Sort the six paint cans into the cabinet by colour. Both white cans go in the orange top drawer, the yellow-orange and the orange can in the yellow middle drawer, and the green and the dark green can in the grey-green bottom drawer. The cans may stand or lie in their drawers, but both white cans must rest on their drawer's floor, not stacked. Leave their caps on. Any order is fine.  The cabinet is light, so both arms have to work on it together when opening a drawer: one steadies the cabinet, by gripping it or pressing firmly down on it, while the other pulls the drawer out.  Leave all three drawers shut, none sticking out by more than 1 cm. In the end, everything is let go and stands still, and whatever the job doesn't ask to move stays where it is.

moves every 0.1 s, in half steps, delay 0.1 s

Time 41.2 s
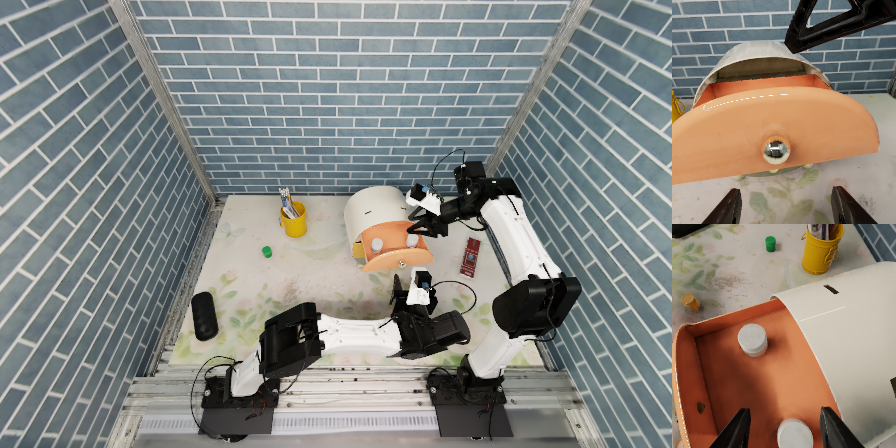C550 R544646376429567522527497596041 L544663345500515599600502500054

R453472571505546506484
R459472587503546503477
R463472599500546500485
R473474596500540500492
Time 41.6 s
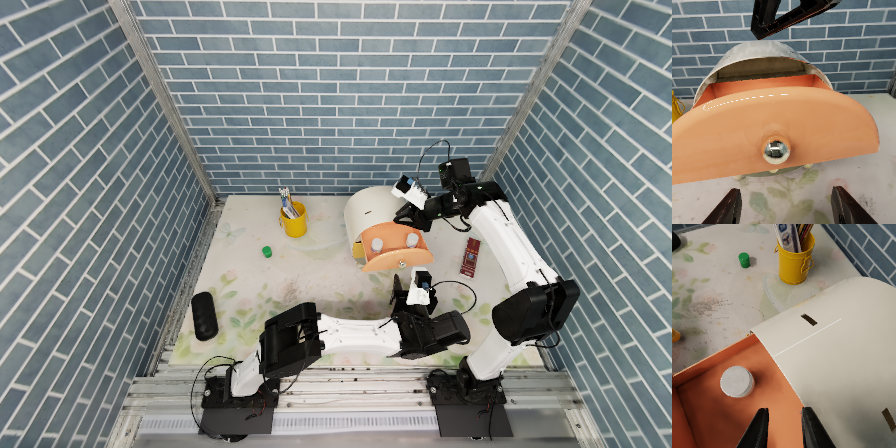C550 R535643386435567535546499589011 L544663345500515599600502500054

R479484599497536497489
R483494598493534495489
R485496588495528494500
R488510576492526494500
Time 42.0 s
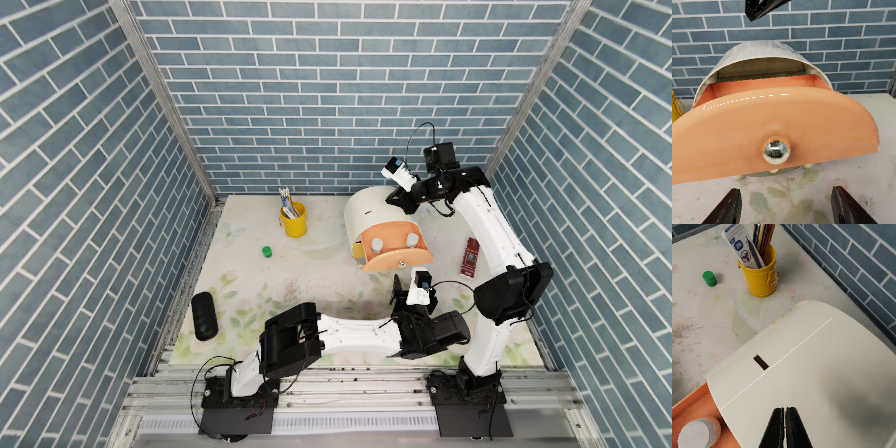C550 R532641399440569542557499582000 L544663345500515599600502500054

R492520565489522493500
R494526549493518495500 L499500517502500499500
R497536534495514497500 L494500534504498499500
R502540514495508497500 L488504554506498500500
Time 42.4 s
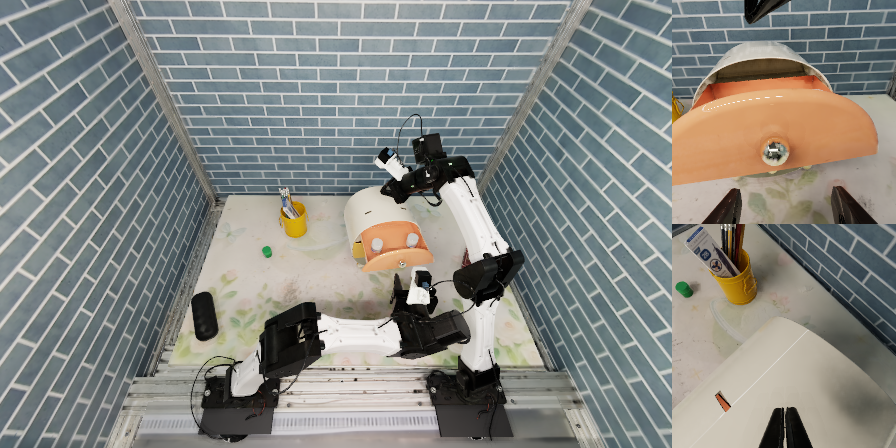C550 R531647406446574541563503577000 L544663348499513599600501501054

R499524514502506499500 L484508568507496502500
R496506517508504501500 L487502571508498501500
R496496517513504502500 L493496569510500499500
R498494513513504502500 L494502568510500502500
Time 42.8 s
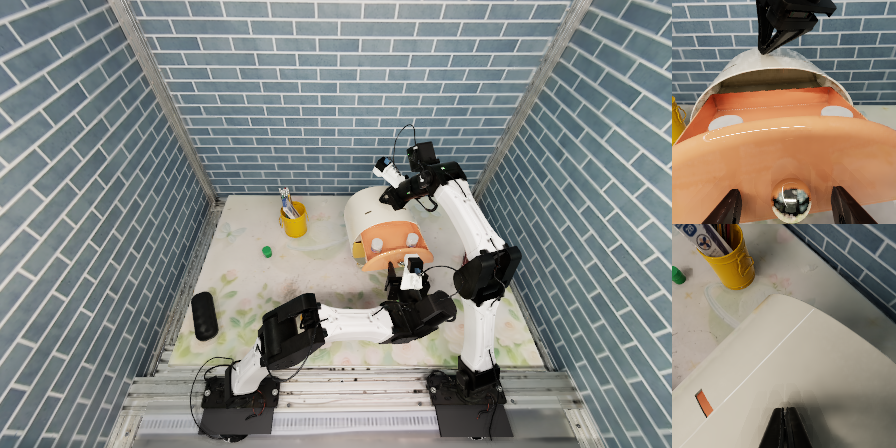C550 R531652406447575540564504577000 L541663358496510599600500504054

R498502513510504502500 L496508569510500505500
R499508511506504500500 L494520570508500506500
R501514510502504499500 L494526568506502508500
R501514510 L499526548506502508500
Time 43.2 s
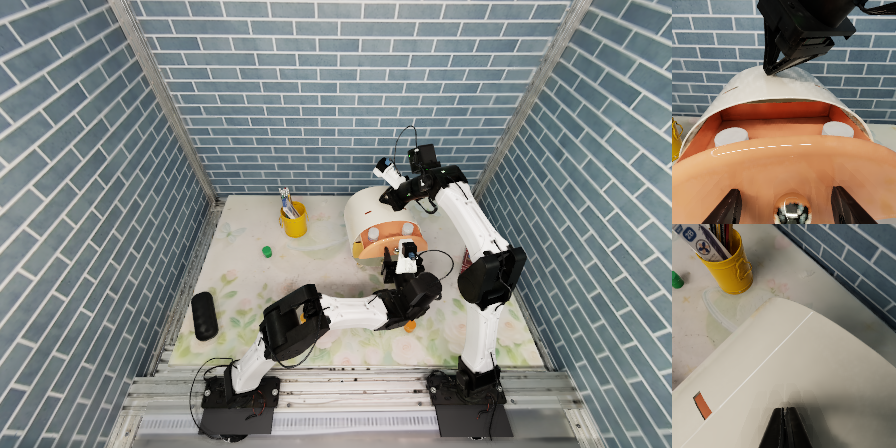C550 R530652406447573543564502577000 L539662369493505600600498507054

R502518506 L501524538505504506500
R502522506496504495500 L503524531504504507500
R504524505496504495500 L503522531504502507500
R504526505495504494500 L502522530502502506500
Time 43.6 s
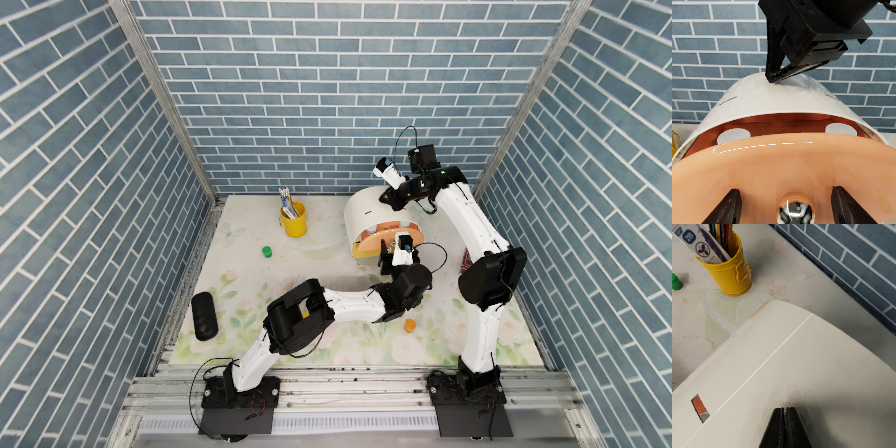C550 R530652407446573543564502577000 L537662375492503600600499508054

R504528505495504494500 L503522526502502506500
R505530503493504495500 L505518522
R505534503492504494500 L507514520
R505536503492504494500 L507514520
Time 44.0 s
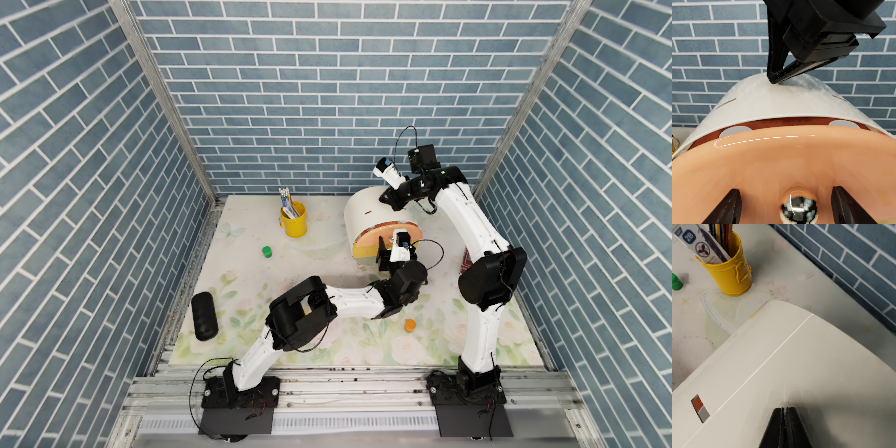C550 R530652407446573543564502577000 L536663378492502600600500508054

R507540502491504492500 L505514522503502503500
R507540502491504492500 L505516519
R507540502491504492500 L506518513
R507540502491504492500 L508516509
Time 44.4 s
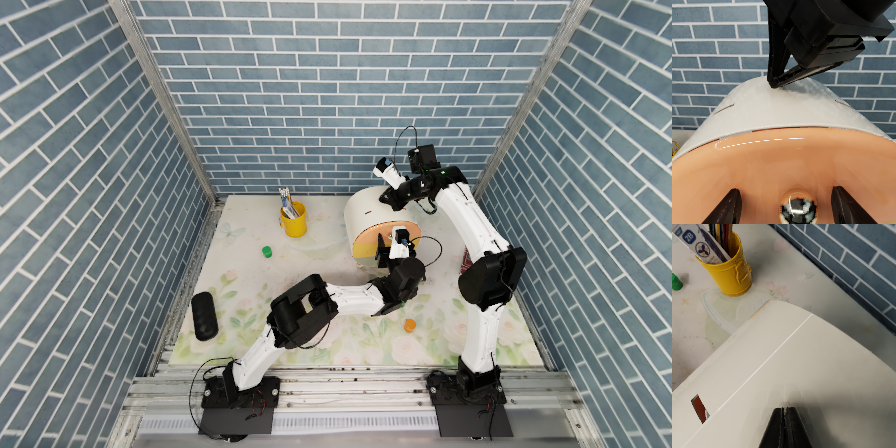C550 R530652407446573543564502577000 L536663381491501600600500509054

R506540500491504492500 L508516506
R506540500490504495500 L508516506
R506540500489504493500 L508516504
R506540500489504493500 L508518504
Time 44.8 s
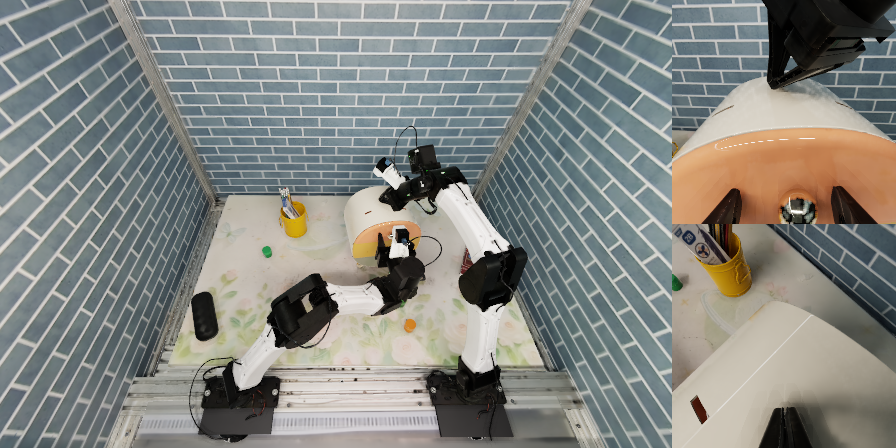C550 R530652407446572544564501577000 L536663381491500600600500509054

R506538500489502493500 L507516505
R506538500489504493500 L505510503
R506540500489504493500
R506538500489502493500
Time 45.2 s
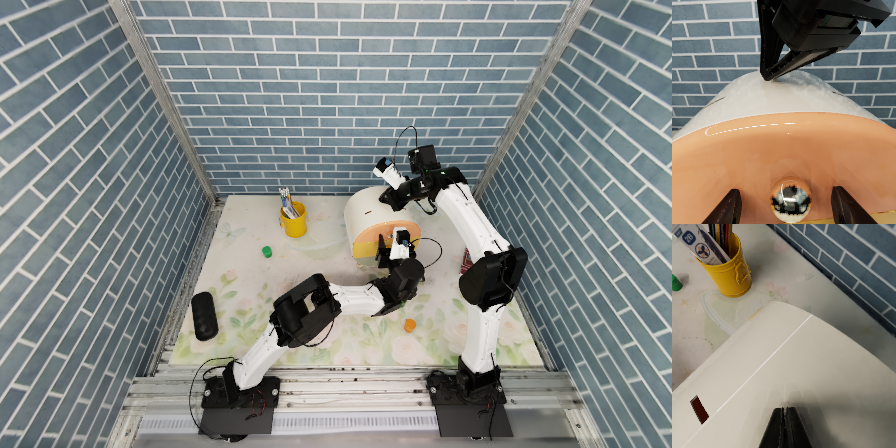C550 R530652407446572544564501577000 L537666381492501600600502508054

R506540500489502493500
R506540500489504493500
R506540500489504493500
R506538500489504493500
R506540500489504493500 L502498480
R506540500489502493500 L506498464
R506540500489502493500 L507502447
R506540500489504493500 L509506433
R506538500489504493500 L505524438
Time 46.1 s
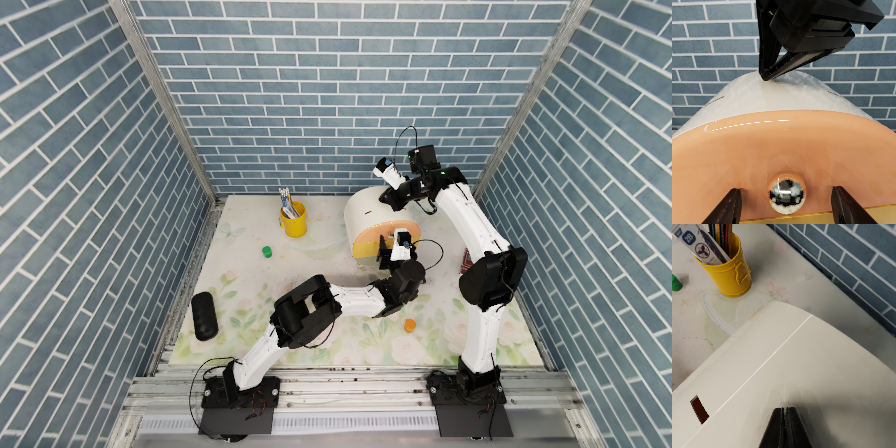C550 R530652407446572544564501577000 L539666378493501600600502507054

R506540500489504493500 L498536452497498500500
R506538500489502493500 L491556474
R506538500489502493500 L490576485496496498500
R506538500489504493500 L491572489
